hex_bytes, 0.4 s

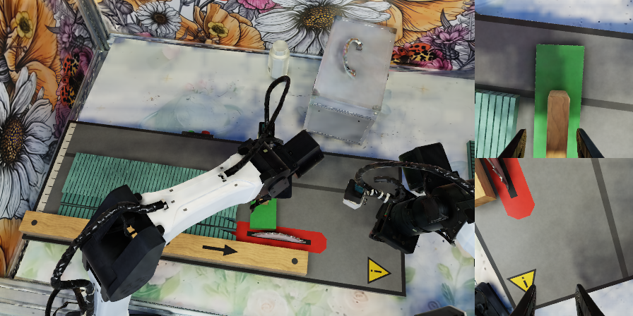R 260 759 227, -24 96 13, 48 0 88, 37. L 41 794 339, -1 93 37, 100 2 -3, 47. Camera 896, -2 89 45, 100 2 0

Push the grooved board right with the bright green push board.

8008008008008008009AC7FC8028027FB7E980B7C1
